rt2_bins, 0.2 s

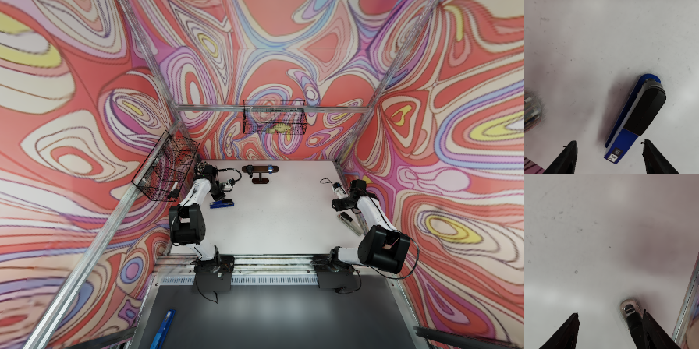R 287 -384 110, 34 2 -94, 25 -97 7, 56. L 361 315 109, 26 -9 -96, -84 -50 -19, 55. Camera -108 64 896, 62 0 -78, 0 -100 0

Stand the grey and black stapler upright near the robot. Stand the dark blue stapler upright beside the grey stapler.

0 116 114 126 119 151 142 102 125 132 126 137 142 104 103
